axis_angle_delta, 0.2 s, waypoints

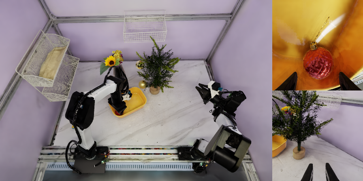R 317 -321 234, 76 65 -4, 64 -75 18, 19. L 255 158 67, -21 3 -98, -72 -68 13, 66. Camera -128 16 908, 53 2 -85, 0 -100 -3

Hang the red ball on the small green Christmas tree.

right position: 0.0 0.0 0.0; gripper: 2.0
left position: -0.1 -0.2 -2.9; rotation: -0.17 -0.82 -0.55 1.7; gripper: 6.5
